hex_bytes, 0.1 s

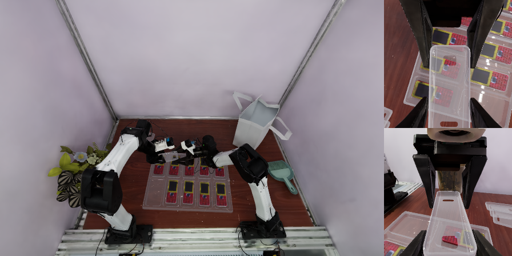R -65 753 447, -98 2 -21, -21 0 98, 54. L -126 738 433, 51 85 10, 22 -2 -98, 52. Camera 903, 2 76 65, 100 -3 0

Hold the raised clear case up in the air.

800800800800800800DBF800800800800800800790
